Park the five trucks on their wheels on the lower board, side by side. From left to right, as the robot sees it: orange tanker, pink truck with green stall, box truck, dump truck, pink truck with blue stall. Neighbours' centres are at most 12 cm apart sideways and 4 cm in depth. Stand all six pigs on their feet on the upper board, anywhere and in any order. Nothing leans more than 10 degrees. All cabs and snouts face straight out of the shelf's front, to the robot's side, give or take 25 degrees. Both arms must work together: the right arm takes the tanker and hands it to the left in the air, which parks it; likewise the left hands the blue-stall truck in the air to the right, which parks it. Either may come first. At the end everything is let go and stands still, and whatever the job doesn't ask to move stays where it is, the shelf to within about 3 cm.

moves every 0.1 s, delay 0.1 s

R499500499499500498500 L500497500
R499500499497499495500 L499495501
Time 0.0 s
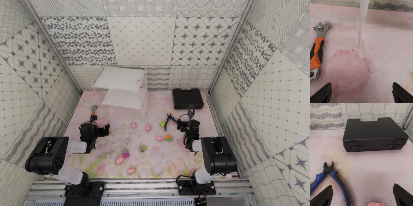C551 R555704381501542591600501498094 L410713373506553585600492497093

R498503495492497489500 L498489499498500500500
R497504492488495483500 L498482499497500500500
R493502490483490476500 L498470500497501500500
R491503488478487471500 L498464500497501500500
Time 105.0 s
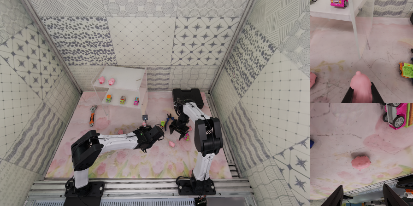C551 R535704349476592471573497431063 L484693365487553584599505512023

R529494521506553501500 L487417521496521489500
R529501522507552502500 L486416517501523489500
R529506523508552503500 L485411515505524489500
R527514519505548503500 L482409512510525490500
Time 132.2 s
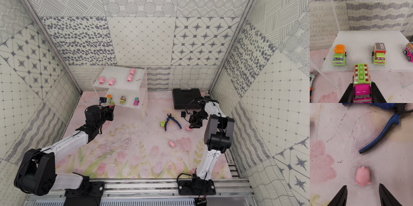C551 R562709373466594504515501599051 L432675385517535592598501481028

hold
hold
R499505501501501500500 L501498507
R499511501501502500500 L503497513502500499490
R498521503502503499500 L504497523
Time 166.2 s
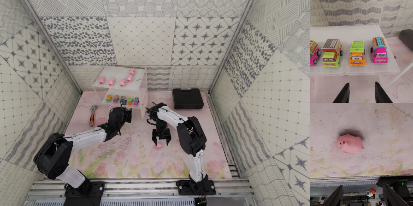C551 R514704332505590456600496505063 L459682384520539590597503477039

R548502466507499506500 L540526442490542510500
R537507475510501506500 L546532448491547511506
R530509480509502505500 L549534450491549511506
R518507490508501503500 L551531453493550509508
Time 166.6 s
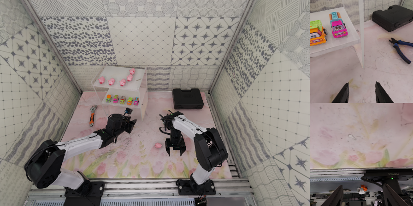C551 R531704317503590456600498503063 L469689369546549574583506444043

R510505496506500502500 L552532454494551508505
R503503502505499502500 L553530454496552505500
R501501503505499502500 L554524455497552501500
R500500503505499502500 L551523452498551497500
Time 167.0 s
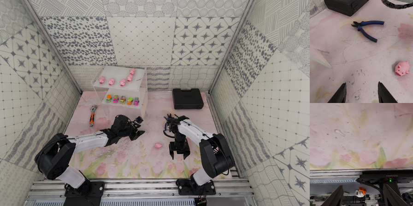C551 R535706314501591458600499501063 L483701357569559541548505412049

R500499503504499502500 L547524450497549495500
R500499503504499501500 L536520453497543494500
R500499503504499501500 L529515458497536493500
R500499502503499501500 L518505469498526493500
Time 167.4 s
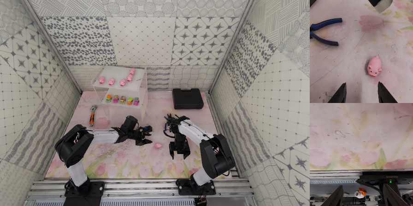C551 R535706315500591459600500501063 L496711345580559505507499400049

L512500477499519494500
L506496485499512495500
L504496490499508497500
L503497492498505498500
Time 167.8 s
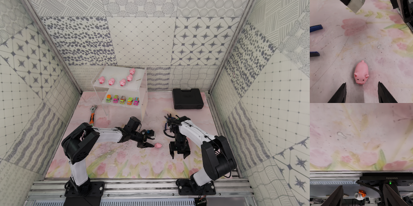C551 R535706315500592461600501502063 L500713340583556492491499400049

L502497493498504498500
L502498494498504499500
L502498494498504499500
L501499495498503499500
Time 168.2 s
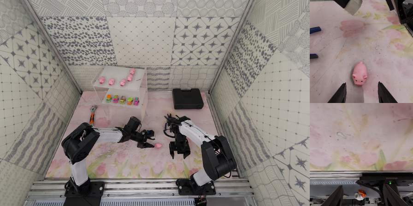C551 R535706315500592461600501502063 L500712339583555490489499401049

L500500496
L499500497
L499501499
hold
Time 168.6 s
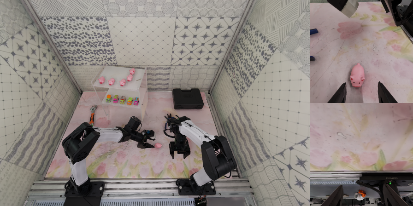C551 R535706315500592461600501502063 L500712338584554488487498401049

hold
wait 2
L501502501500501501500
L503504501501502501500
L507508503501504501500
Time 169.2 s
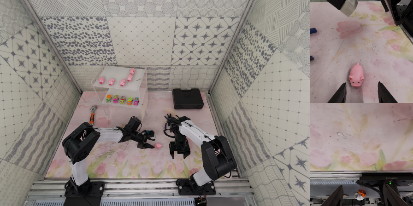C551 R535706315500592461600501502063 L500712338583554487486497401049

L510509504502505500500
L514511506504504499500
L517510507506503497500
L517512506505501497500
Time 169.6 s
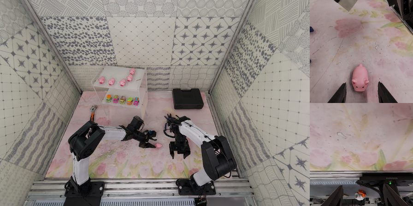C551 R535706315500592461600501502063 L503716340582555484482498402049

L516513508505499498500
L514512507504498498500
L512511507504497499500
L509508507503497499500
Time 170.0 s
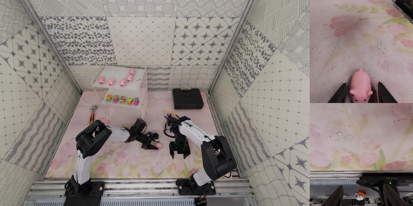C551 R535706315500592461600501502063 L507722339582554483480500402049

L507505507502496500500
L505501507502496500500
L503501506501497501500
L502501504
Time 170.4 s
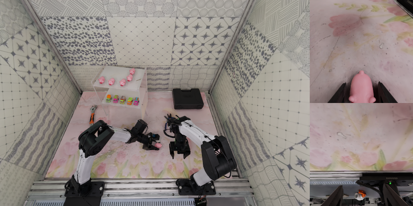C551 R535706315500592461600501502063 L508724339582554484480501402049

L501501504
L501501502500498501500
L501500501
L500500501500499500486
L500500501500499500486
L500500501499499500476
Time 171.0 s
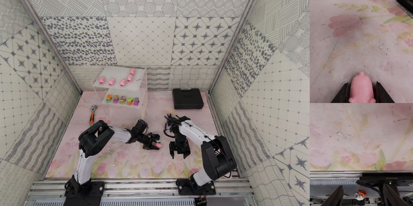C551 R535706315500592461600501502063 L508724339583554484480502402040

L500500501499499500483
L500500500499499500491
hold
L500496500
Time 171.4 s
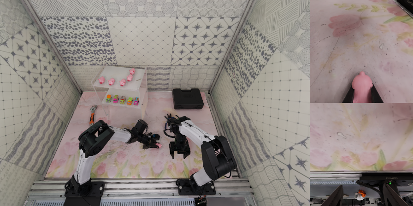C551 R535706315500592461600501502063 L508724339583554484480501402022

L499493500499499501500
L498485498
L497477498498500502500
L488465503496496505500
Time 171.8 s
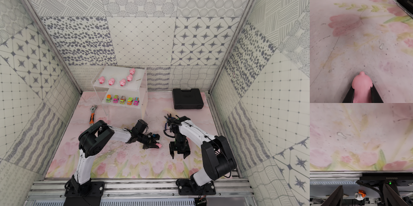C551 R535706315500592461600501502063 L508723339582555483480500402022

L480453509494492506500
L461447516490481512500
L442449523486471518500
L440444532489465518500
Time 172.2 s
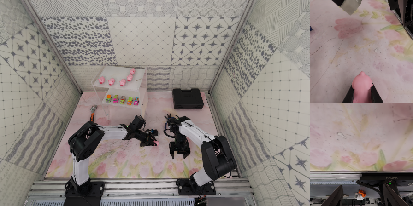C551 R535706315500592461600501502063 L502711341580559486489492401022

L446441536493463516500
L460433539499464511500
L468426541504465508500
L471421540507465505500
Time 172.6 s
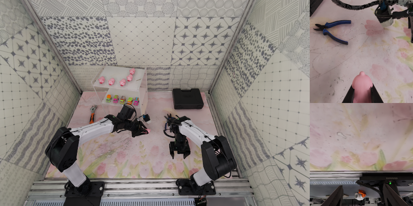C551 R535706315500592461600501502063 L489691352574567509523488403022

L471418538509465503500
L470417535510465501500
L468416532510464499500
L465416529510462498500
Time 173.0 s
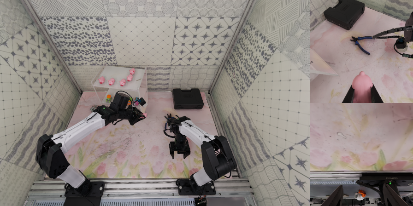C551 R535706315500592461600501502063 L484666364566565537551497414022

L461415527510461496500
L458421526509458496500
L456428525508456495500
L460453525505459497500
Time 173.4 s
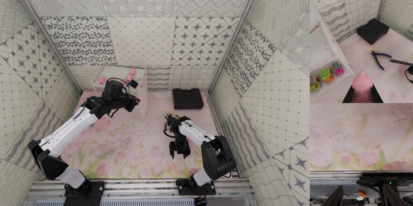C551 R535706315500592461600501502063 L477640373551556565578502437022

L465480528501461500500
L473505524497469503500
L480514519497476505500
L483507509499484503500
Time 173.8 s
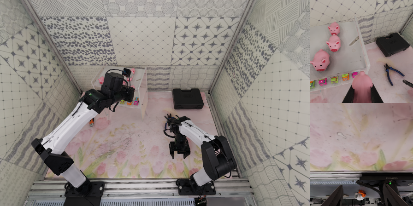C551 R535706315500592461600501502063 L471633381529555578593501464022

L486496504502489502500
L488488502503493500500
L490488501504495500500
L492489501503495500500
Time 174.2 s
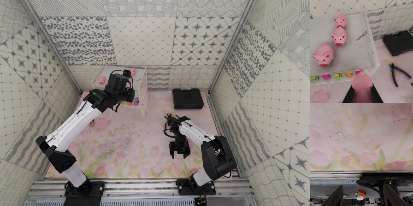C551 R535706315500592461600501502063 L469635383522557579596503471022

L492491501503496500500
L493491501503496500500
L495493500502498500500
L497493500
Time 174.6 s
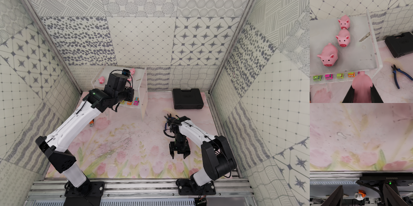C551 R535706315500592461600501502063 L467635383519556580597504474022

L498494499
L499495499
L499498498
L499498499
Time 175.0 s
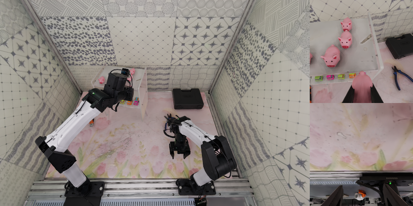C551 R535706315500592461600501502063 L467633383519556581597504475022

L499498499
L500498498
L500498498
L500498499
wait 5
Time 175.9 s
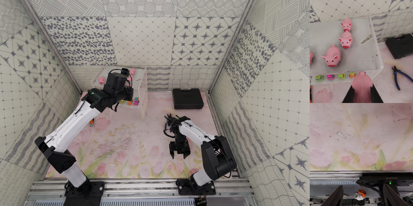C551 R535706315500592461600501502063 L467633383519555581597504475022

hold
L501501509
L501502518499501498500
L504504527
L506513536498501500500
L510523540497502501500
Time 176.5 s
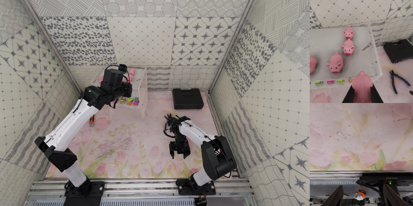C551 R535706315500592461600501502063 L466628387521552583597500475022

L511525540498502501500
L510523538
L509518537501501500500
L508515530
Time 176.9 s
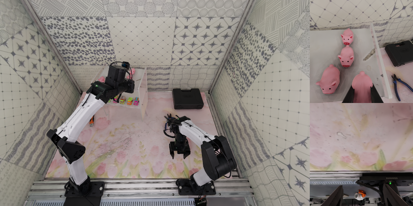C551 R535706315500592461600501502063 L468632397522554582597499475022

L506516524
L505515517
L504513513
L505514511
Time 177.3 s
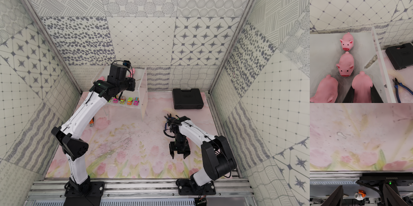C551 R535706315500592461600501502063 L468633401522552582597498475022

L505516510499500503500
L505517509498500503506
L505518507498500503506
L506518507498500503529
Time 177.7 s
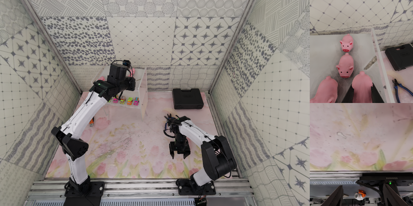C551 R535706315500592461600501502063 L469633401523551583597498475025

L506518507498500503525
L505518507498499503513
L504519507498499503500
L503518504497499504500
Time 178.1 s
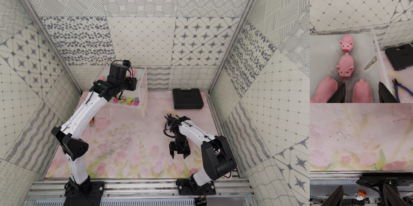C551 R535706315500592461600501502063 L469633401523551583597498475051

L502517500497499504500
L502514491497499504500
L501511482497499504500
L495502469497498504500
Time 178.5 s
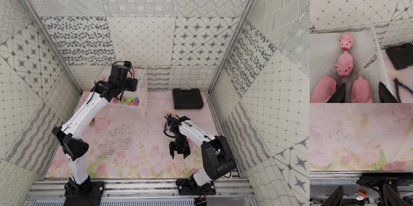C551 R535706315500592461600501502063 L470635400521553582597500475051

L487488460499497502500
L480480453500497501500
L477483451500497500500
L480494453
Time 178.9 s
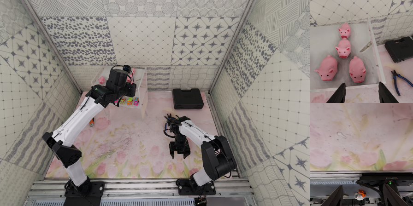C551 R535706315500592461600501502063 L468632388521554581597502474051

L484505457499498500500
L489510468
L492510478500498500500
L495505491
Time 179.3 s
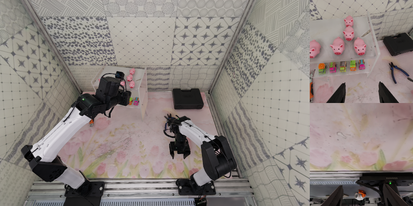C551 R535706315500592461600501502063 L463630373522554581596502473051

L497505497
L499502501
L499502502
L499502501
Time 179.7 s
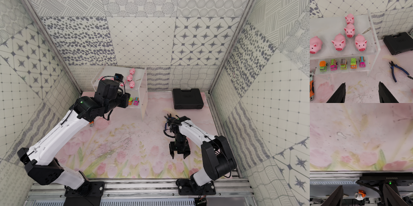C551 R535706315500592461600501502063 L463631371521554582597502474051

L499503501
L499502501
hold
hold
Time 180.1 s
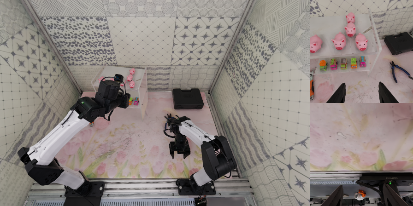C551 R535706315500592461600501502063 L462632372520554582597502475051

hold
hold
hold
hold
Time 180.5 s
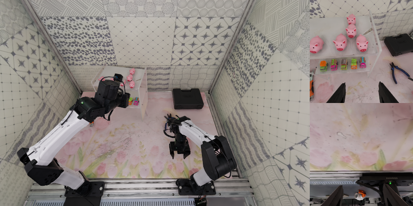C551 R535706315500592461600501502063 L462631372520553582597501476051

hold
hold
hold
hold
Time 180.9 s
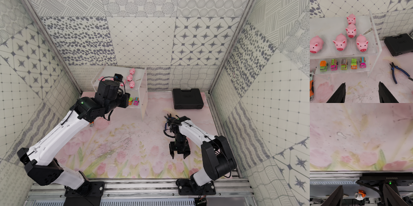C551 R535706315500592461600501502063 L462631372520553582597501476051

hold
hold
hold
hold
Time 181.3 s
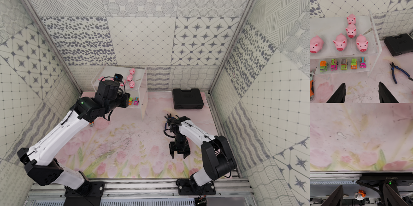C551 R535706315500592461600501502063 L462631372520553582597501476051

hold
hold
hold
hold
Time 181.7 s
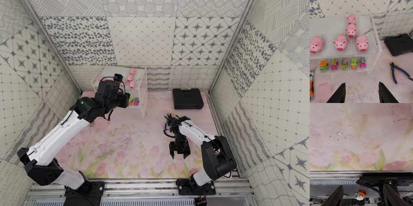C551 R535706315500592461600501502063 L462631372520553582597501476051

done
